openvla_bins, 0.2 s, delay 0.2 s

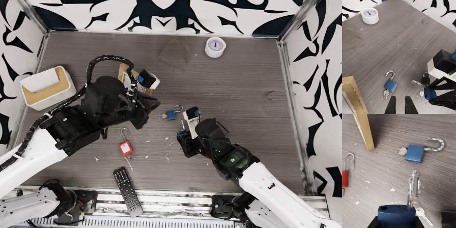R 46 79 691, -50 -15 85, 85 -26 45, 38. L -48 -33 580, 67 -23 70, 62 69 -37, 13. Camera 777, 1 -34 -94

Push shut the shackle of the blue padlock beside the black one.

129 122 129 147 126 117 0 129 128 128 127 129 129 31
